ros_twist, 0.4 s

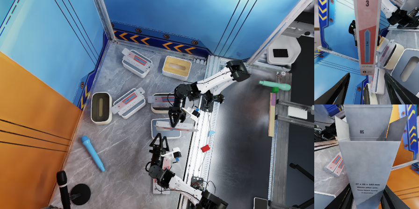R 201 -18 270, 0 100 -1, 39 0 92, 48. L 256 49 247, 1 -100 -1, -39 0 -92, 76. Camera 250 190 1299, 6 -28 -96, -98 -20 0

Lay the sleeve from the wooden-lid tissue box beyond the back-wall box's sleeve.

right_twist: {linear: {x: 0.000, y: 0.000, z: 0.000}, angular: {x: 0.00, y: 0.00, z: 0.00}}
right_gripper: {position: 0.037}
left_twist: {linear: {x: 0.015, y: -0.080, z: 0.001}, angular: {x: -0.02, y: 0.01, z: 0.11}}
left_gripper: {position: 0.076}
